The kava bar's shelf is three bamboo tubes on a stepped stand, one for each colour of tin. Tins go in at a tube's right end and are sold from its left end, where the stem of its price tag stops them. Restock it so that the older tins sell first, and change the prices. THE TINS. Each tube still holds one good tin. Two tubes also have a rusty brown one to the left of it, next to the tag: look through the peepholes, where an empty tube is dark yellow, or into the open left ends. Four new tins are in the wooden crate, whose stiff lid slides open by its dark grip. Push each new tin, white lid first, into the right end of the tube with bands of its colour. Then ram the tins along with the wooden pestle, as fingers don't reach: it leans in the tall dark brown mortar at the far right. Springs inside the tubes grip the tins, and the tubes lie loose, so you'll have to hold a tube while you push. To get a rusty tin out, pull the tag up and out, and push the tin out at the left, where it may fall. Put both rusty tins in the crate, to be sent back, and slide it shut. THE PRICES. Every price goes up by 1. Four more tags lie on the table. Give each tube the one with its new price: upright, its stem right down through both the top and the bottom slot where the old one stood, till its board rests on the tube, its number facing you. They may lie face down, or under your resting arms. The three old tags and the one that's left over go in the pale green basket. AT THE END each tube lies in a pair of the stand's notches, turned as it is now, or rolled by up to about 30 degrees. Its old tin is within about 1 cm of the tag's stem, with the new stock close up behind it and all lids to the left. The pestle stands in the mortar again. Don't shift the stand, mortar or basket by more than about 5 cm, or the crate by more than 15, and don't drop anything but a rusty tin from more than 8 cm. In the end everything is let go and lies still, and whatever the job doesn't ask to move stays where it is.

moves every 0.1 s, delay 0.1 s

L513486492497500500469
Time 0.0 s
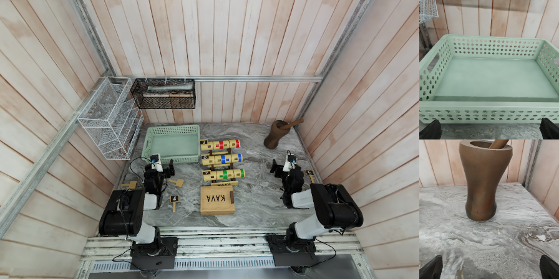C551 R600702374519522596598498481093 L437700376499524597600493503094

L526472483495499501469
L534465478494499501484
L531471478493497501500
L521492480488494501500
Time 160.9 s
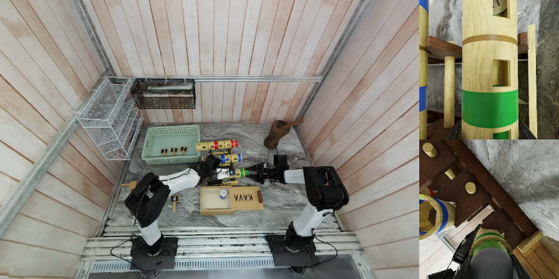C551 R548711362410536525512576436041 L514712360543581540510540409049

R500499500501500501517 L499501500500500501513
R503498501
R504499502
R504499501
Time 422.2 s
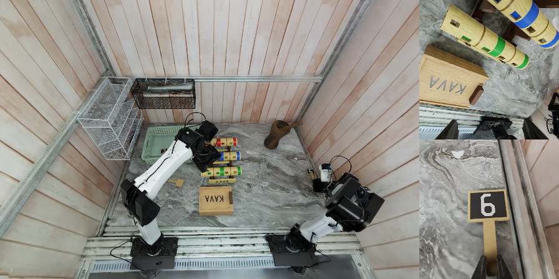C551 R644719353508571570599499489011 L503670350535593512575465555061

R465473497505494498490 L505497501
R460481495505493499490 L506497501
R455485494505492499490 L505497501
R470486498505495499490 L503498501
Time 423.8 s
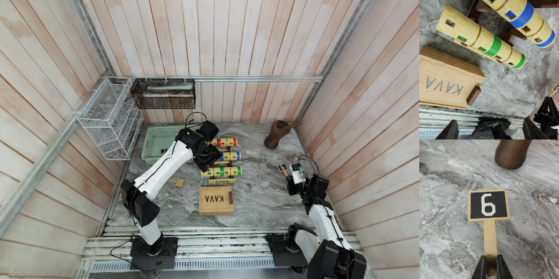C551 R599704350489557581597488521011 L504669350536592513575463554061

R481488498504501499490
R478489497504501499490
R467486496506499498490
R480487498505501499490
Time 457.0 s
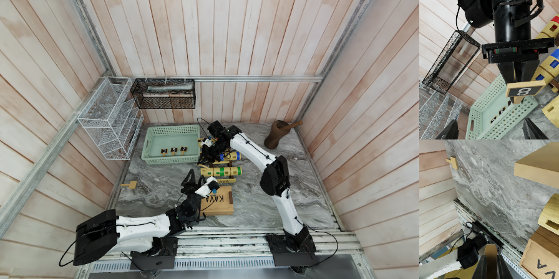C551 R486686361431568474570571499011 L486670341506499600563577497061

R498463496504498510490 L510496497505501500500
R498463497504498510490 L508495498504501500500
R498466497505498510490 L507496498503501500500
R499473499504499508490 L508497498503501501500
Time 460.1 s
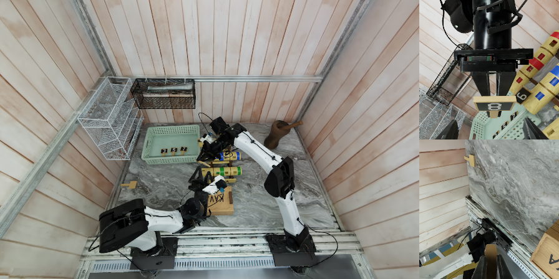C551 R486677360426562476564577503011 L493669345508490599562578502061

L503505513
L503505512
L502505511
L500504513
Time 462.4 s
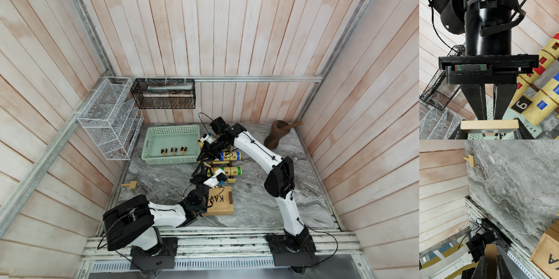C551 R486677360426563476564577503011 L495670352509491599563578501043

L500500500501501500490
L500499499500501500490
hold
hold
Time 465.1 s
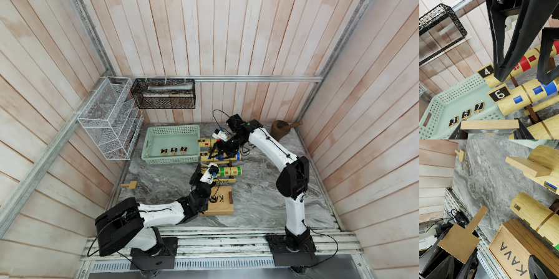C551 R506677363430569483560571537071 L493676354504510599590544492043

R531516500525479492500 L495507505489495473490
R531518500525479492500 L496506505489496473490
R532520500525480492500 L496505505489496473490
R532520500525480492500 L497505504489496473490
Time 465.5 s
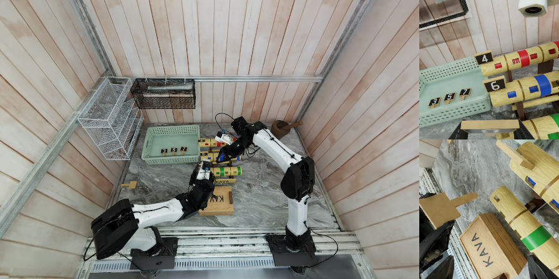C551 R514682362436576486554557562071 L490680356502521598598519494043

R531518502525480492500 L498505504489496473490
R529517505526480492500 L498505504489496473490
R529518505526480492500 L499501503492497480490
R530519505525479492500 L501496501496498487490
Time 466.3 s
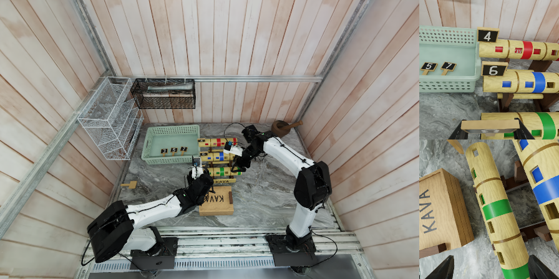C551 R530693361447585498527519594071 L489686357506536593599488499043

R524514506522483493500 L501488502
R522512508519485493500 L500492502
R519512507517487493500 L499497501
R517512506515489494500
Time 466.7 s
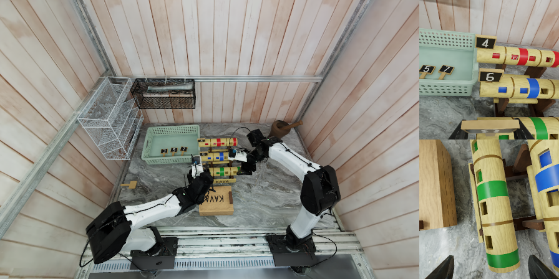C551 R537698361449586507510498599071 L490683358507534594599485499043

R515514504512490494500
R513514505511492494500
R508516506509493494500
R505517504508494495500
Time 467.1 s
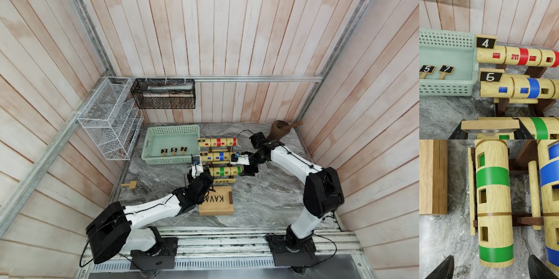C551 R539701361450586511501488599071 L490683358507534594599485499043

R502516504506497495500
R500517504504498496500
R499516505502500496500
R497517504501500496500
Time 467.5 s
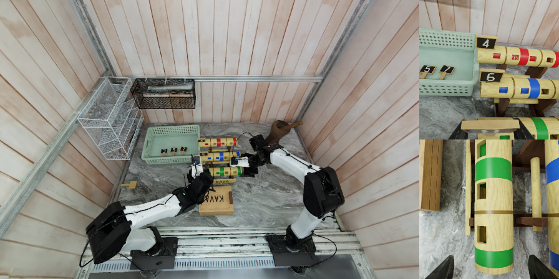C551 R539704362450586514498483598071 L489683358506534594599485499043

R496520502499500496500
R497523500498500495500
R498524499497500495500
R499524499497501495500
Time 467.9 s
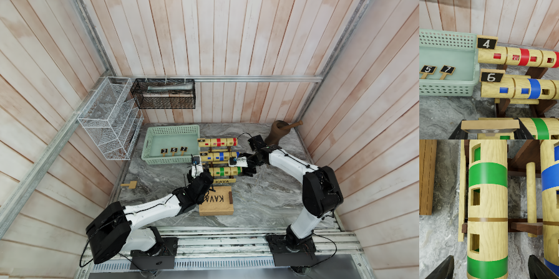C551 R537706364449585516497480598071 L489683358506534594599485499043

R499523499497501495500
R498523499497501495500
R500521499496502495500
R501519498496502495500
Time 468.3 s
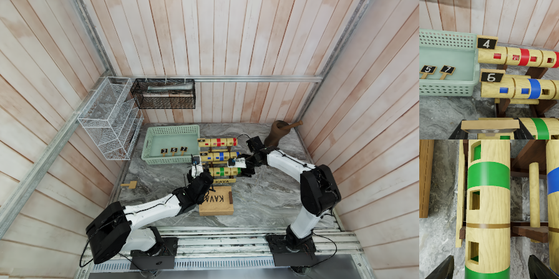C551 R536708364449585516496479598071 L489683358506534594599485499043

R503517497496502495500
R503516497496502495500
R503516496496501495500
R503516496496501495500
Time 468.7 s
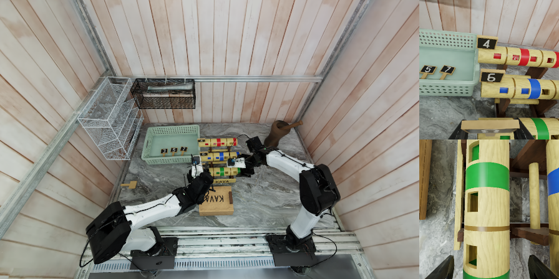C551 R536709365450585516497479598071 L489683358506534594599485499043

R503514496496501495500
R503509497497501497500
R502504498
R502501498
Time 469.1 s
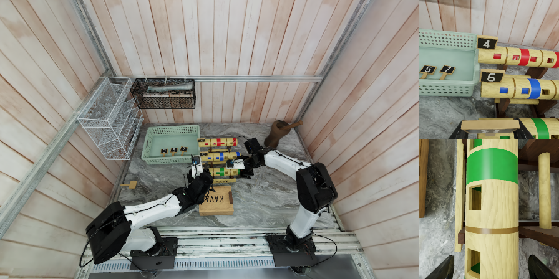C551 R536712364453587515497482598071 L489683358506534594599485499043

R501501498
hold
hold
hold
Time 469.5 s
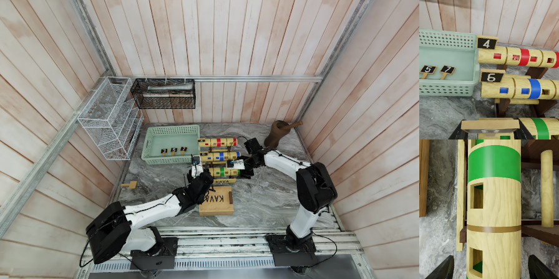C551 R536713364453587514497483598071 L489683358506534594599485499043

hold
hold
R500501501500500500463 L501502503500500501490
R501501502500500500463 L501504505499499502490
R501501503501500500481 L502505507
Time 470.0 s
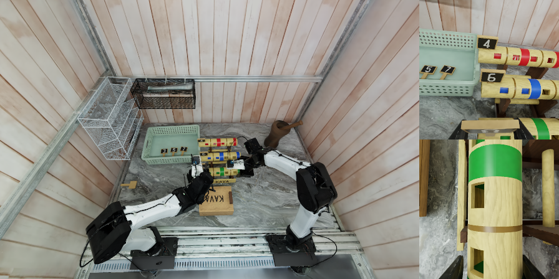C551 R536713364453587515497482598045 L489683358505534594599486500043

R502502502500500500489 L502504506
R502502502500500500489 L502504505500500502490
R502502501499500500489 L503505505499500502490
R501502501 L504505504
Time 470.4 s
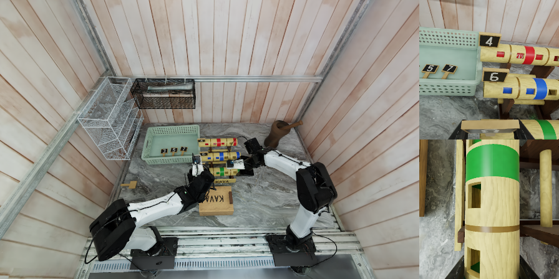C551 R536713364453587515497482598045 L489685359503536593599488501043

R501502501 L503502503
L502500502
L502499501
L502499501
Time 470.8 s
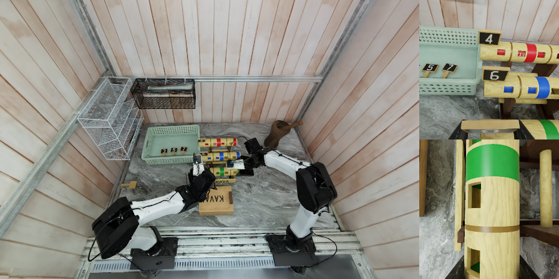C551 R536713364453587514497482598045 L489686360503536593599489502043

L503499501
L503499501
L502499501
hold
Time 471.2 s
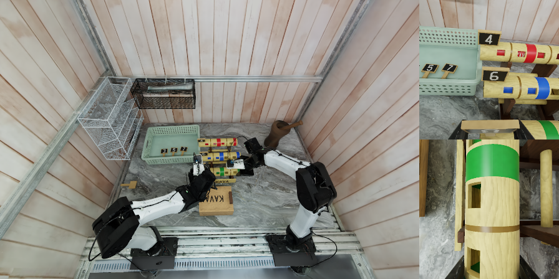C551 R536713364453587514497483598045 L490686360503536593599489502043

hold
hold
hold
hold
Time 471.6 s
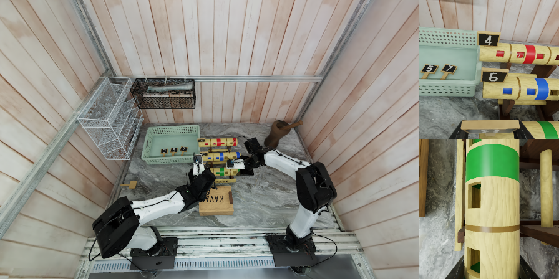C551 R536713364453587514497483598045 L490686360503536593599489501043

L501504500499500501490
L501507501499500502490
L502510501498500503490
L502511502498500503490
L502512502497500504490
L502515503496500504490
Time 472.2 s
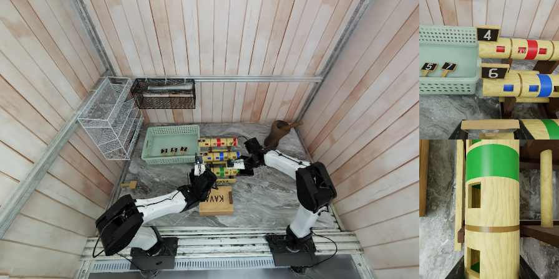C551 R536713364453587514497483598045 L490688361502537593600491501043

L502518503495500505490
L502520502495500506490
L502519501495500506490
L501518501495500505490
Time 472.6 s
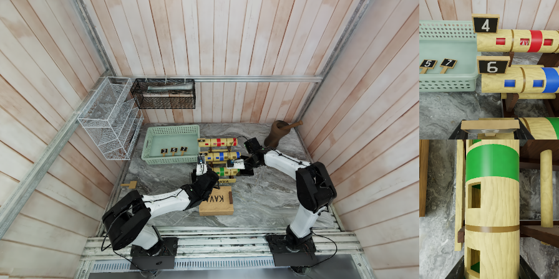C551 R536713364453587514497483598045 L491693362500540591600496502043

L500513500496500504490
L500512500496500504490
L500512499496500503490
L501513499496500504490
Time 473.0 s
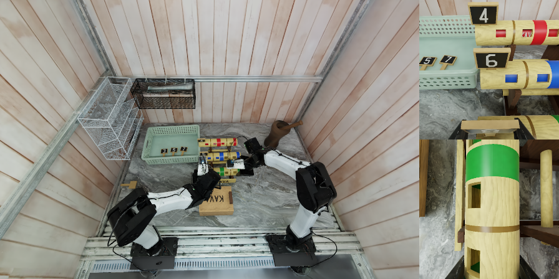C551 R536713364453587514497483598045 L492696363498543590600499502043

L500512499497500503490
L500512499497500503490
L501512499497500503490
L501511500497500503490
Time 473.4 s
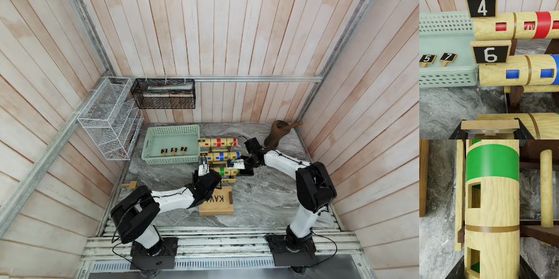C551 R536713364453587514497483599045 L492699363497544590600502503043

L500508499497500502490
L500506499
L500505498
L500506498
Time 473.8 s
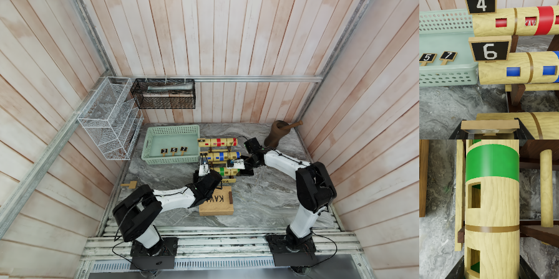C551 R536713364453587514497483599045 L492700363496545589600503503043

L500505498
L500505498
L500505498
L500505498
L500505498
L500505498
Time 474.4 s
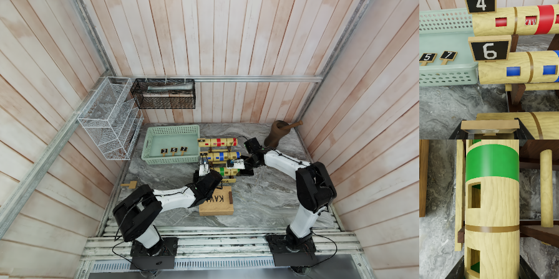C551 R536713364453587514497483599045 L492700363496545589600504503043

L500505499
L500504499
L500504499
L500504499
L500504499
L500504499
L500503499
L500503499
L500503499
L500503499
L500503499
L500503499
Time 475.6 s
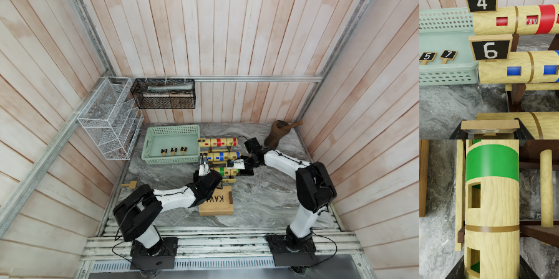C551 R536713364453587513497483599045 L492700363495545589600503504043

L500503499
L500502499
L500503499
L500502499
R500501501501500499527 L500502499500501501520
R500501501501500499527 L500502499500501501520
R501499501501500500518 L500501499500501501514
R501492502503500501500 L497491501503498499500
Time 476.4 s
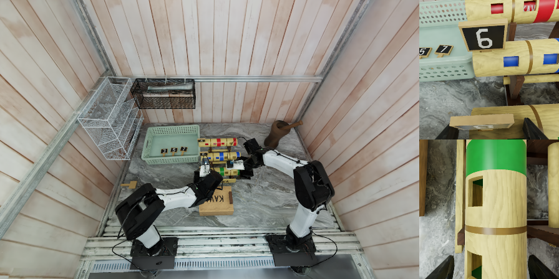C551 R537715364454588511497486599071 L493703363497549587600505501061

R500491502504500501500 L497491501503498499500
R499491502503500501500 L497491501503498499500
R506479500507502502500 L498486489504501497500
R513466498510504504500 L499481478506505495500
R519457496512505505500 L499476469506507494500
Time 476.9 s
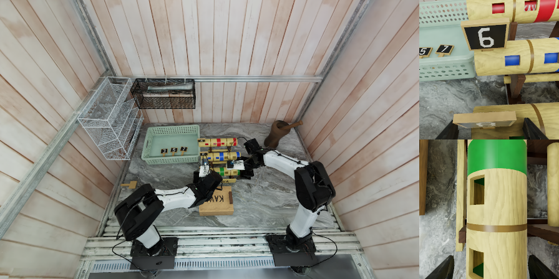C551 R538712362453587515498482598071 L492702360499548588600504499061

R521455498513506505500 L502474468507508492500
R514472500508504503500 L488481479504505493500
R507489499503502501500 L471493488500501496500
R502502500 L463500494497499498500
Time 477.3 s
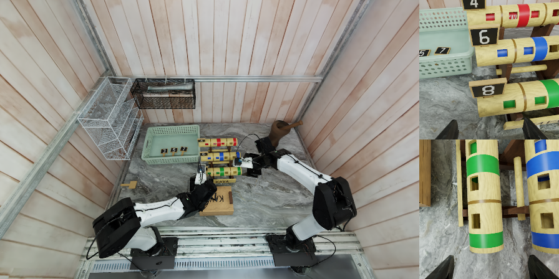C551 R543700362450582527503470595071 L490696351509544589600498491061

R501505500 L460504497495499499500
R501505500 L460507497494500500500
R501505500 L459509497493501501500
R501505500 L475508497494502501500
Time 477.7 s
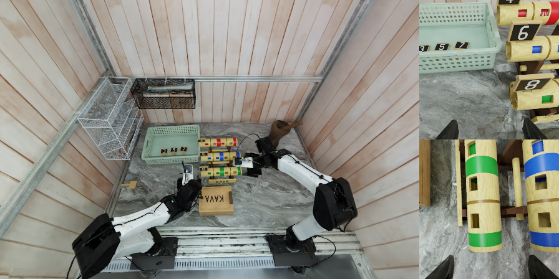C551 R543699362450582528503470595071 L475697351506548588600497495061

R501505500 L477508497494503501500
R501504500 L473509497493503501500
R501504499 L462510497493501500500
L476506497495503500500
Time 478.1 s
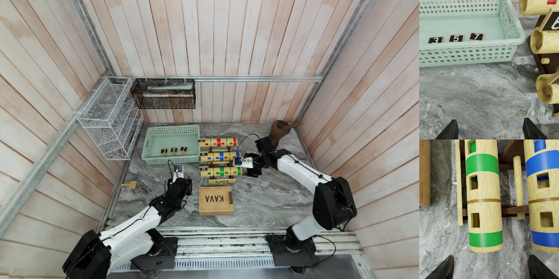C551 R543700362451583527503471595071 L464699350503553585600498497061

L479508496494505500500
L475509497493505500500
L464509497493503500500
L479506497496504500500
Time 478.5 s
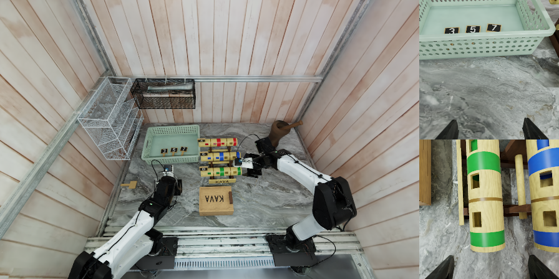C551 R543701362451583527503471596071 L449701350500559581600498501061

L483506497495506500500
L479507498495506499500
L466506499495503499500
L480502500497505499500
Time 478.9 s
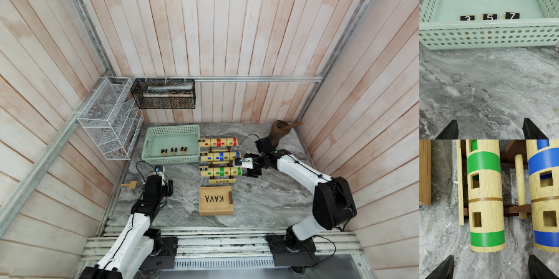C551 R543701362451583527503471596071 L440704348499564577600498503061

L484501501497508499500
L480499503498508499500
L466498504497504500500
L479492507500505500500
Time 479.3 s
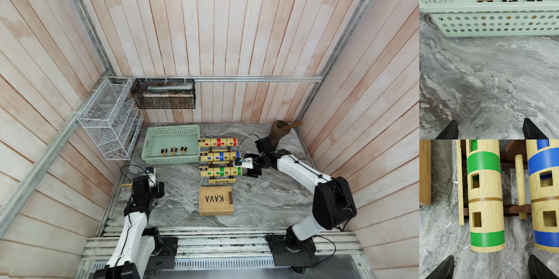C551 R543701362451583527503471596071 L429708346498570572600498504061

L480489509501507500500
L475491508501507500500
L463492507500504501500
L475491509502505501500
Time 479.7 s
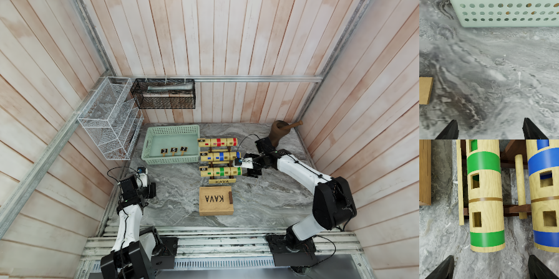C551 R543701362451583527503471596071 L419710345498574567600498505061

L477493508501506501500
L472492508501506501500
L463493508500504501500
L472493508501504501500
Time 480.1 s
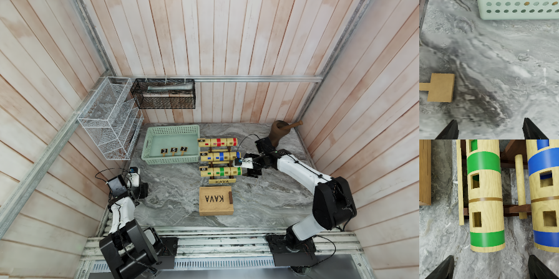C551 R543701362451583527503471596071 L409712345499578563600498505061

L479494507501505501500
L482494506501504500500
L480494506
L482494507501502500500
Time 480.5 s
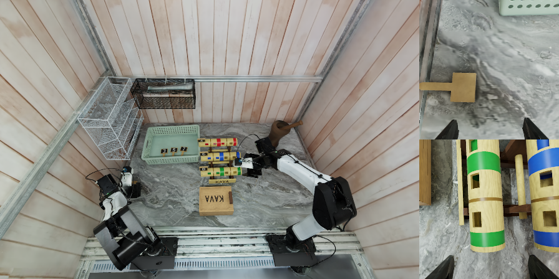C551 R543701362451583527503471596071 L401713345499580560600499504061

L485494507
L488494507
L489494506502502500500
L489494506
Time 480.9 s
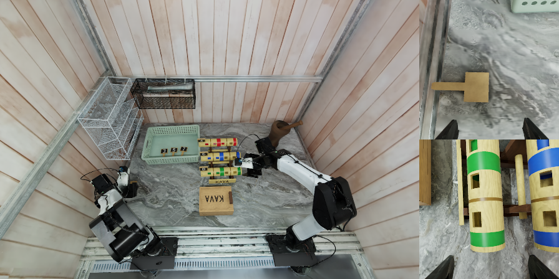C551 R543701362451583527503471596071 L397714345498581559600500503061

L489494506
L488494506502501499500
L492494506
L495493507503501499500
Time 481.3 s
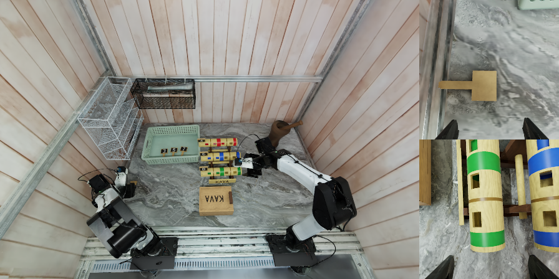C551 R543701362451583527503471596071 L394714345498582558600500503061

L497493507503501499500
L498493506503501498500
L498493506503501498500
L497493507503501499500
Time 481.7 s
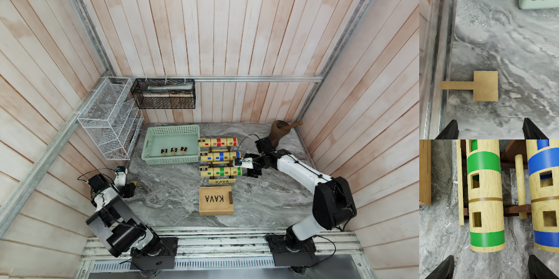C551 R543701362451583527503471596071 L394714345499582557600500502061

L498494506503500499500
L499497504
L500498502
L499499501
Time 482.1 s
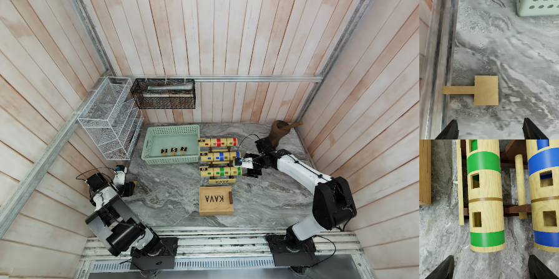C551 R543701362451583527503471596071 L394713347500581559600499501061

L499499501
L498499501
L499499501
hold
hold
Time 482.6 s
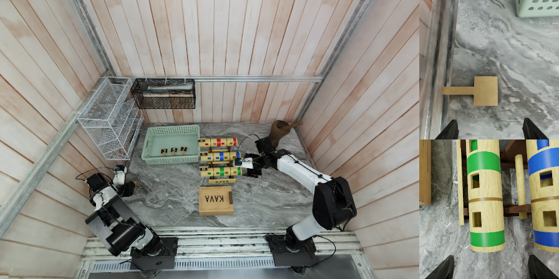C551 R543701362451583527503471596071 L394712347500581559600499502061

L498511506500501501493
L497520509501501501493
L497524510
L499524508
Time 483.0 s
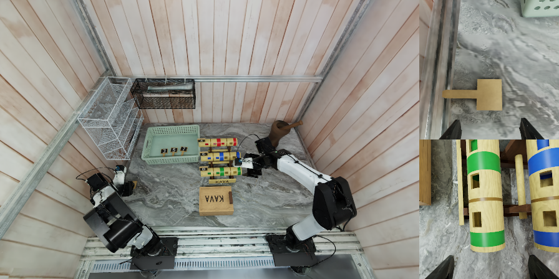C551 R543701362451583527503471596071 L392716349500580560600498502056

L502521506
L503519504
L504518502499502501500
L505513501
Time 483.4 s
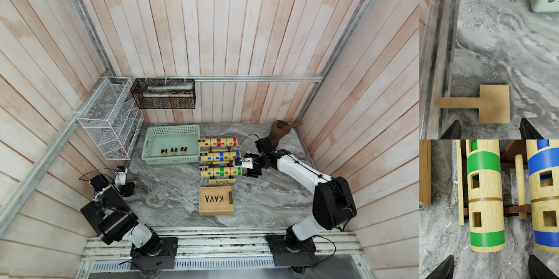C551 R543701362451583527503471596071 L391721350500580560600499502056

L506513500
L506513498
L507516497
L507518496
